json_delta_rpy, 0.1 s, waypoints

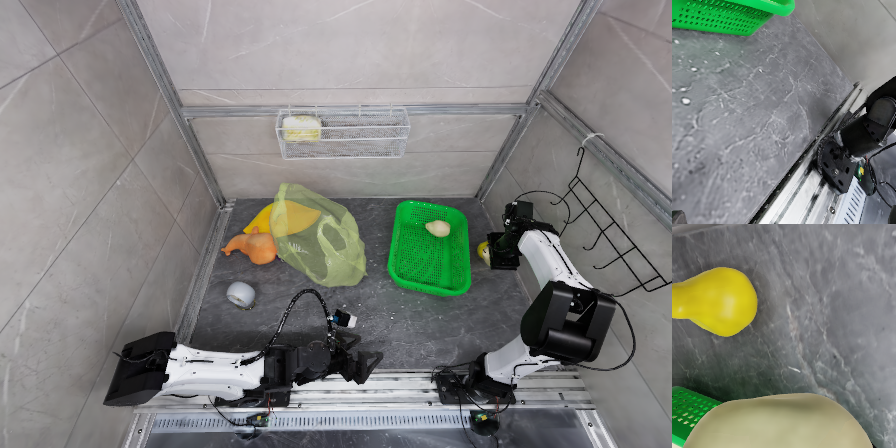R 345 -434 148, 30 -23 -92, -94 8 -33, 63. L 77 -1 144, 35 -87 -33, -63 -48 61, 93. Camera -123 76 883, 64 0 -77, -1 -100 0

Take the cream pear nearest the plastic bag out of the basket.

{"right": {"position": {"x": -21.8, "y": -23.2, "z": -27.8}, "rotation": {"roll": -0.8, "pitch": -1.4, "yaw": -4.4}, "grip": 0.62}, "left": {"position": {"x": -0.4, "y": 0.4, "z": 0.0}, "rotation": {"roll": -0.2, "pitch": 0.0, "yaw": -0.1}, "grip": 1.00}}
